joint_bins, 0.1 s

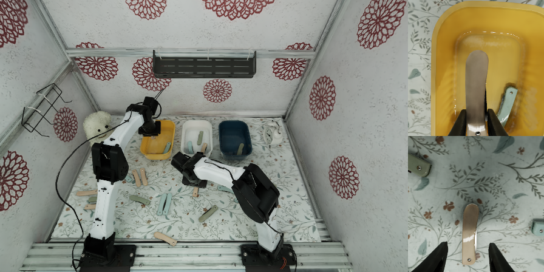R joints 49 112 81 -54 14 60, 286 -30 56, 29 -6 -95, -20 -98 0, 49. L joints -13 141 135 -68 -8 -15, 534 200 96, 31 2 -95, 5 -100 -1, 23. Camera -125 -53 879, 64 -1 -77, -1 -100 1

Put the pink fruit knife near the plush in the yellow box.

129 128 127 128 129 130 133 128 130 131 127 128 129 0
